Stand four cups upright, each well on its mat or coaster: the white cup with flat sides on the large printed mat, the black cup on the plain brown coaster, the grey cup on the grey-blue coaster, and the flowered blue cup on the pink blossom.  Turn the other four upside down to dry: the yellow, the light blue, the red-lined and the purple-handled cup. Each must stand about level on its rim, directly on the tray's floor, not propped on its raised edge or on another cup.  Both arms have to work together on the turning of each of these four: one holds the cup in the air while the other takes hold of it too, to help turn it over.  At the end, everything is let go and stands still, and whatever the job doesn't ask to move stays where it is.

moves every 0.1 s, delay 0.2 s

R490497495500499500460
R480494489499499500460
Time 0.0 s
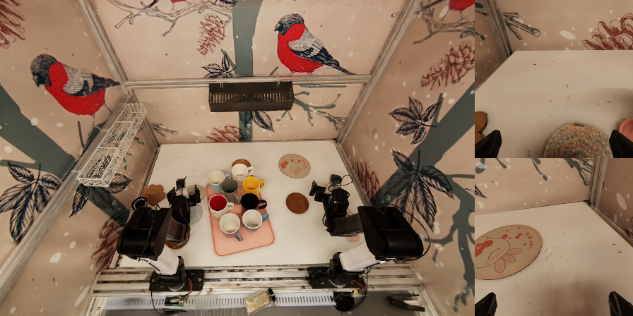C549 R602694377517528595598505481093 L436694376484526595599508514093

R462488479496495498460
R451483472493492496474
R449486466486488493484
R452497463478485489500
R455503465472481485500
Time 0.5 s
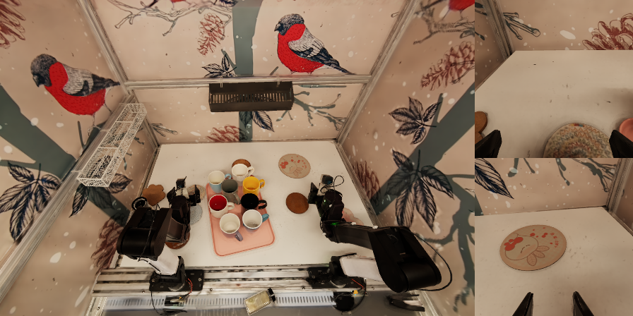C549 R586687372506527596600503493031 L436694376484526595599508514093

R454503466469478482500
R454504463468475480500
R452504459467472479500
R451502457468470479500
R450500456468469480500
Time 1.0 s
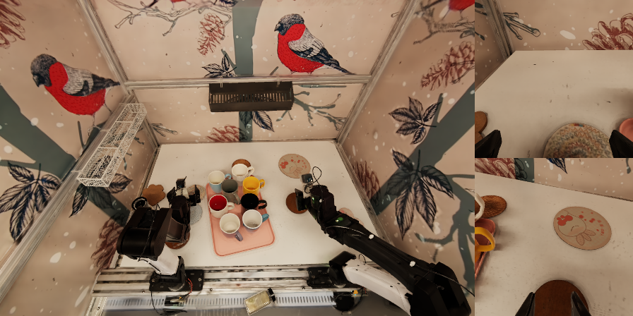C549 R564681361484551584597490524029 L436694376484526595599508514093

R451498455469469480500
R452495454470468481500
R452494453470468481500
R452493452470467481500
R450496449471469482500
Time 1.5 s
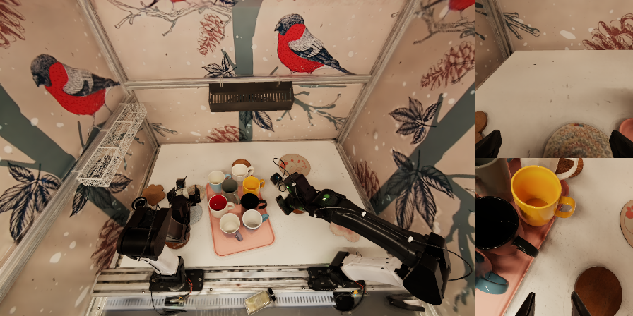C549 R540677348471581551575486565029 L436694376484526595599508514093

R449498446472470483500
R456508448477476486500
R462516453481482488500
R481523465487490491500
R491523478491495494500
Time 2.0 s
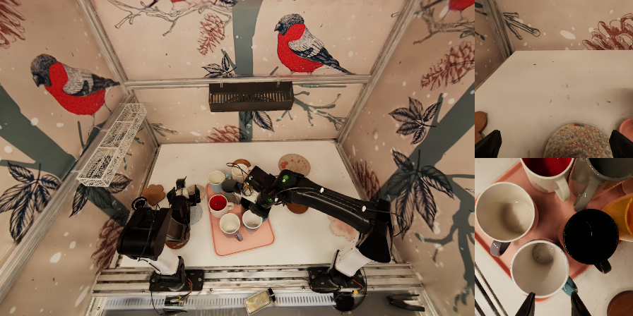C549 R514676334474596514543498590029 L436694376484526595599508514093

R500513488495499497500
R503508492496500498500
R503505493496500498500
R503504493497500498500
R503504493497500498500
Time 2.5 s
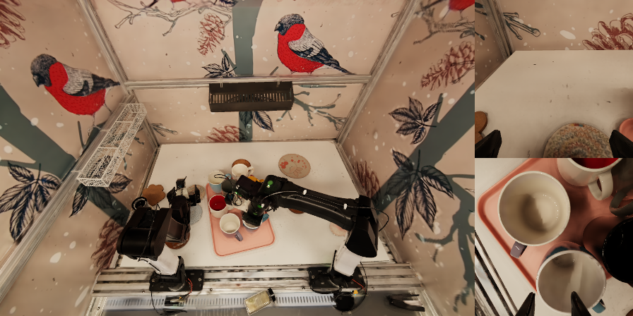C549 R510682328478597506537502593029 L436694376484526595599508514093

R503504493497500498500
R503504493497500498500
R503503494497500498500
R504503496498500498500
R503502498
R503502499
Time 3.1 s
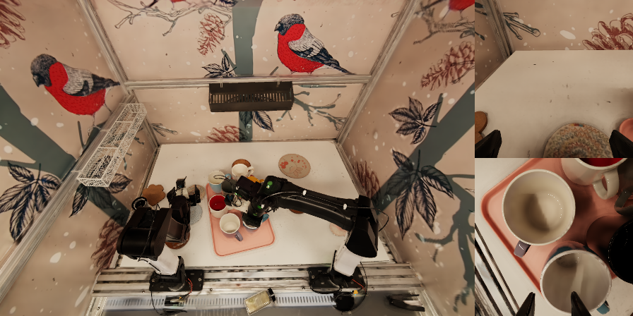C549 R509682327478597504536504593029 L436694376484526595599508514093

hold
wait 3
R498504499
R495508497
R494513496
R492516496
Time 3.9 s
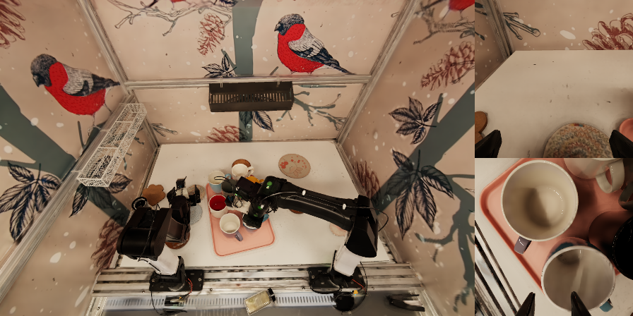C549 R511683326480598503536505593029 L436694376484526595599508514093

R492524498
R491530500502501503500
R491528503502501503500
R491522505502501504500
R490509506503501505500
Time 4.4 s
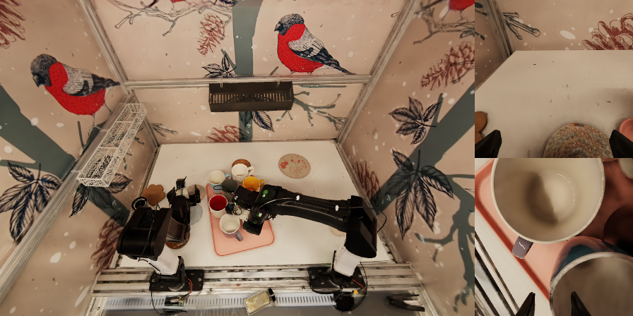C549 R511693323483599501536505593029 L436694376484526595599508514093

R492501505503500505500
R492497505503500504500
R493496504502500504500
R495496504502500503500
R495496503502500503500
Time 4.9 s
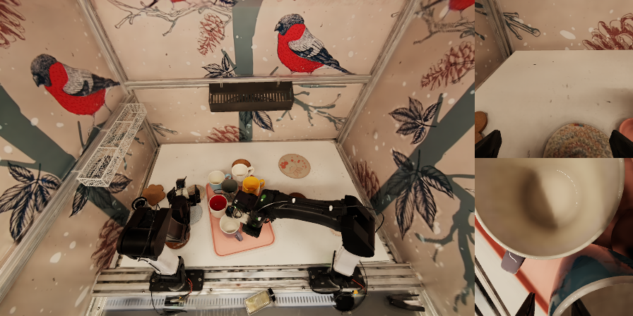C549 R510698323482598501537505593029 L436694376484526595599508514093

R496497503502500502471
R498498502501500502471
R499497501501500501490
R499497502501500501494
R500486501501500501494
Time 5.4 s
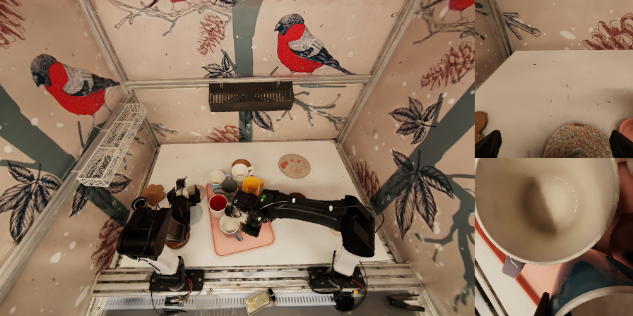C549 R509698324480598502537505593007 L436694376484526595599508514093

R500475501501500501494
R500453501
R499431502
R509419504502502503494
R525420503502503502494
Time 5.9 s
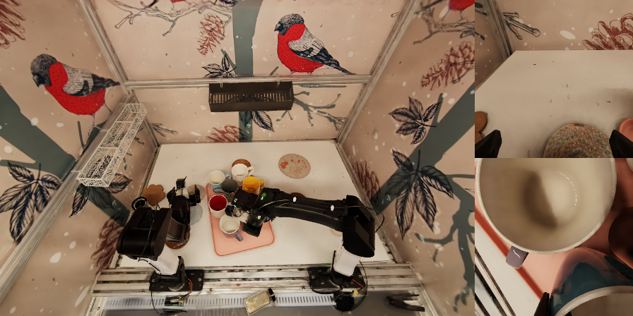C549 R510693323482598501537505593007 L436694376484526595599508514093

R555442502500509499494
R574458505500514498494
R584476508500521498494
R584489508500525498494
R579499508500527498495
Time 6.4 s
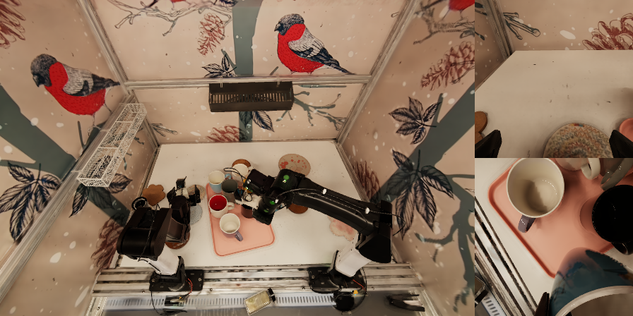C549 R521671326478597505545505589007 L436694376484526595599508514093

R575503510501529499495
R573504511501530500495
R572504511502530500495
R570504511502529499495
R569504510502528499495
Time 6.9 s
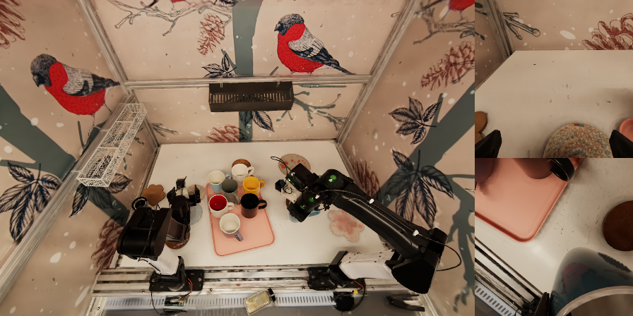C549 R553672329482598511575506566007 L436694376484526595599508514093

R569505509501526499495
R569506508501525499495
R568509507501523499495
R566511508501521499495
R564515510502517499495
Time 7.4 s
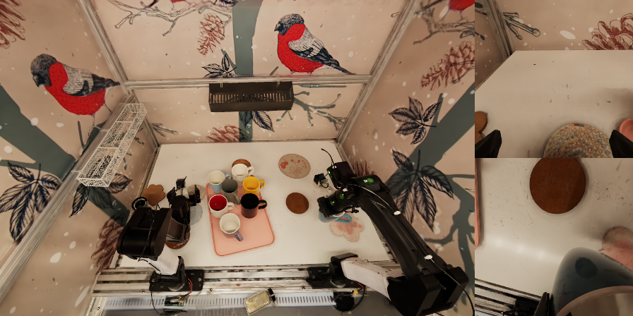C549 R583676333490598517597505525007 L436694376484526595599508514093

R562519514503514499495
R552526515503507499495
R543530515504503499495
R527527513505498499495
R517522513505497499495
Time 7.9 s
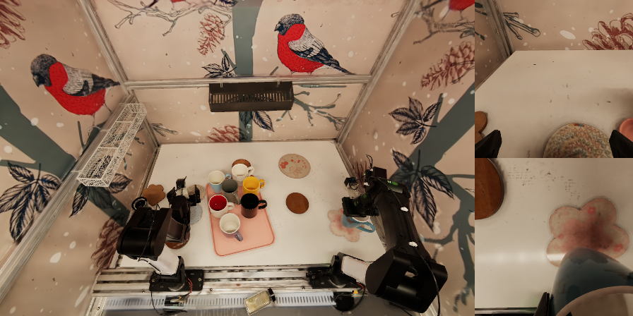C549 R608686334495599516600505495007 L436694376484526595599508514093

R509511512505496498495
R506503510505497499495
R505498508504498499495
R504497506503499499495
R503497504
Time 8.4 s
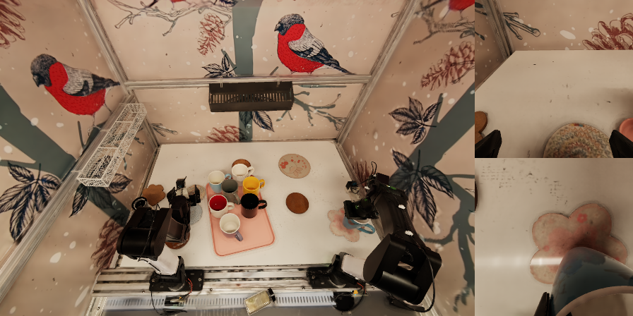C549 R613694336496598518600505497007 L436694376484526595599508514093

R503497503
R502497502
R502497502
R501498502
R501498502
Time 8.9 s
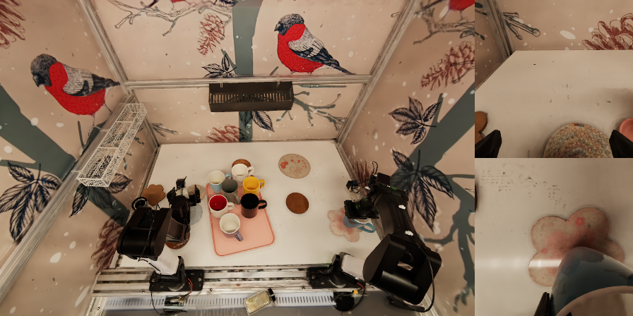C549 R614693337496598519600505497007 L436694376484526595599508514093

R501498502
R501498502
R501498502
R501498502
R501498502
R501498502
R501498502
R501498501
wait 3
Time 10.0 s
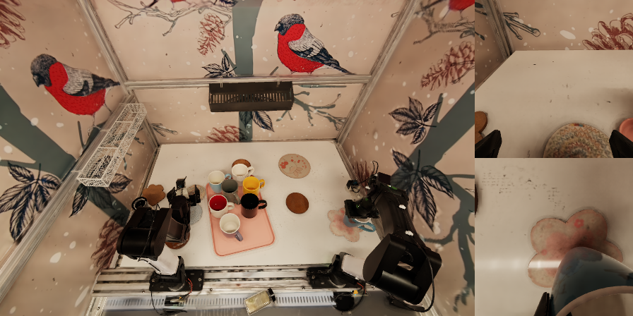C549 R614693337496598520600504498007 L436694376484526595599508514093

R498501501
R496502501
R493504502
R492506502
R492509501
R493511499
R494513496
R494514494
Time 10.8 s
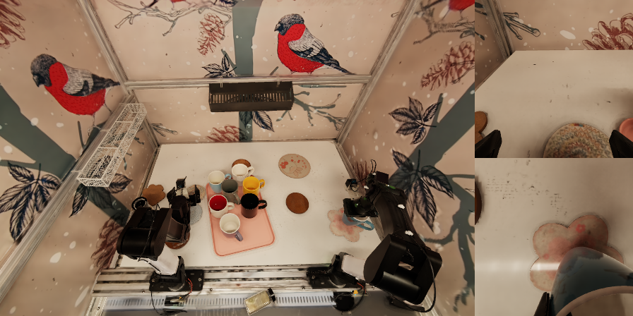C549 R613693339497597522600504498007 L436694376484526595599508514093

R495512494
R496510494
R496509494
R496509494
R495509493
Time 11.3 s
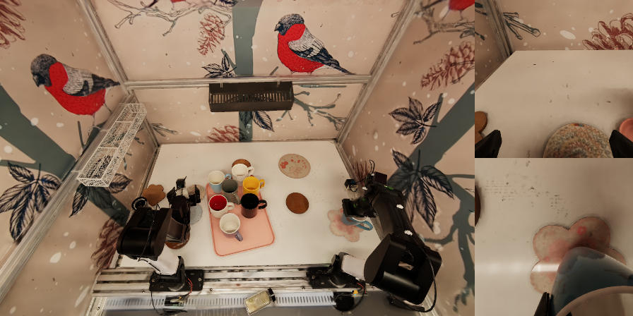C549 R613694340497597523600504497007 L436694376484526595599508514093

R496507494
R498503496499500500523
R501500498500500499523
R501498499500500499517
R500499497
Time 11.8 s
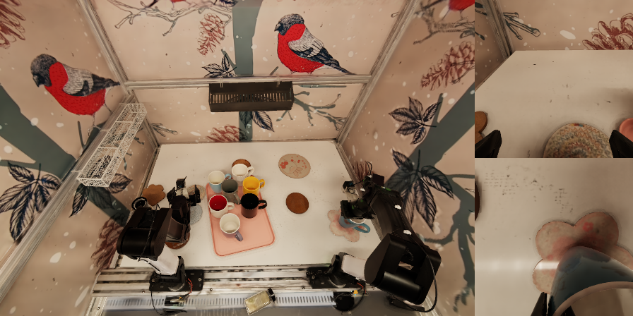C549 R611696339496598521600505497020 L436694376484526595599508514093

R499488494
R499476491
R483460491
R467450491499498501500
R440462493497494502500
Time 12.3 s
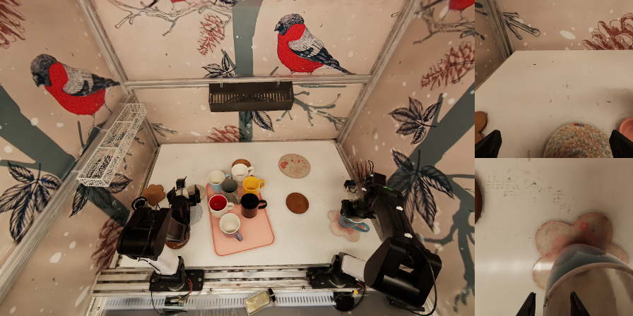C549 R612692338497597522600503497028 L436694376484526595599508514093

R425477493494494504500
R419493495492493503500
R421498499493494502500
R423500506495494501500
R423500511497493500500
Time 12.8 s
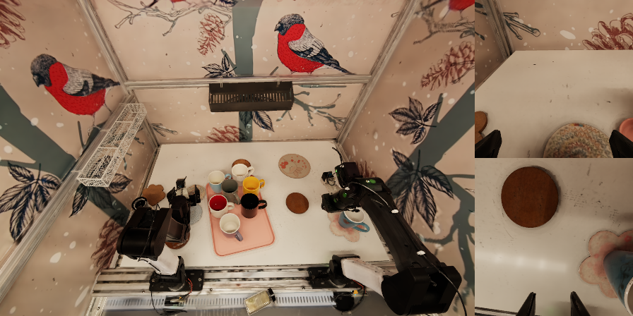C549 R584680339491597522598505517028 L436694376484526595599508514093

R421499516499492500500
R419498519501491500500
R417498520502489501500
R416498519502488501500
R416500519502488501500
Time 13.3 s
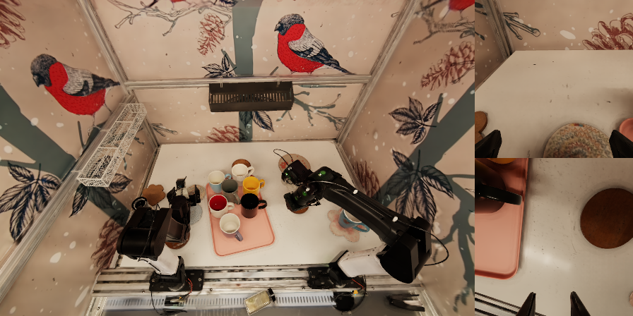C549 R550681341488598515592506538028 L436694376484526595599508514093

R416502518501488500500
R424506516501492500500
R433509513500494499500
R455513508
R471515506
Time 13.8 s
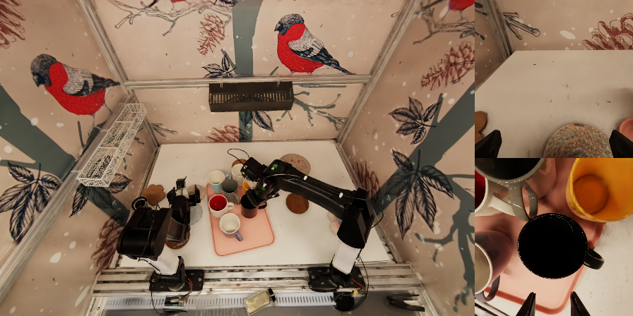C549 R514682348483597514584507554028 L436694376484526595599508514093

R489513503499501497500
R497508503
R499503503
R499502502
R499502502
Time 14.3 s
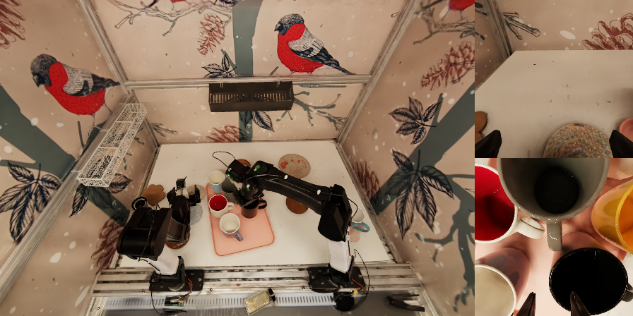C549 R504686349483598513583507555028 L436694376484526595599508514093

R499502502
R499503502
R500503501
R501503500
hold
hold
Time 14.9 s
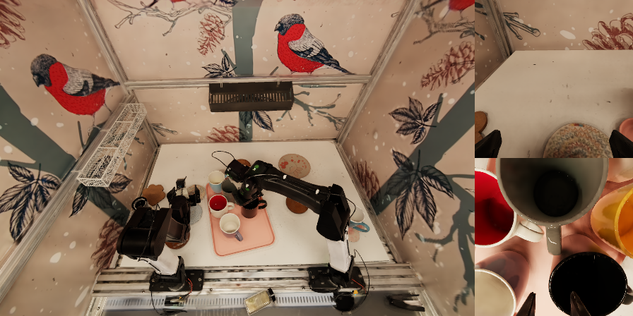C549 R504686350484598514583506555028 L436694376484526595599508514093

hold
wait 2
R498509500
R496517501
R496528501
R497538500
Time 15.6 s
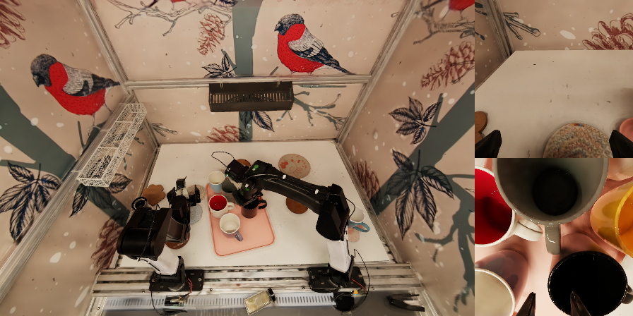C549 R504686350484598514583506555028 L436694376484526595599508514093

R499536499
R499529499
R498516500
R499509500
R499505500
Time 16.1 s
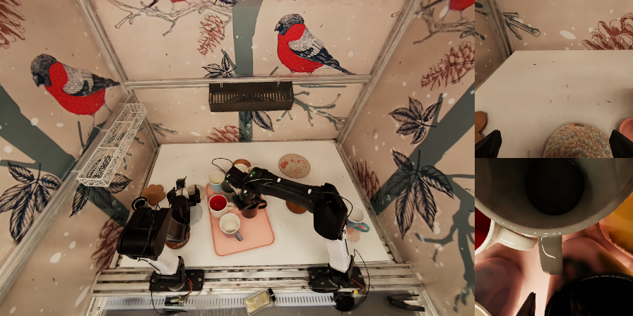C549 R504697350486598513583505555028 L436694376484526595599508514093

R500505499
R502505498
R502505497
R502504498500500500472
R500500499500500501472
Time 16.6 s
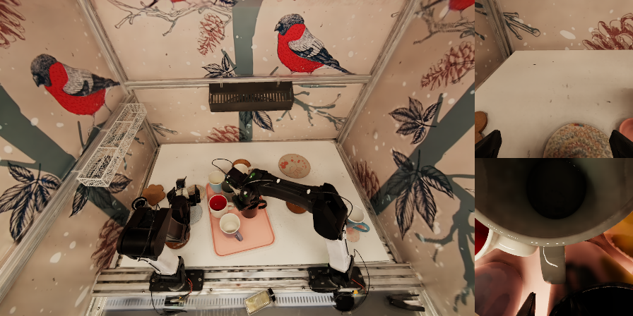C549 R503698350485598513583506555028 L436694376484526595599508514093

R500497501501500501490
R500496501501500501495
R501485500501500501495 L501492500499500500460
R501475500501500500495 L501484500498500500460
R504452500498500497495 L506472499494499498460
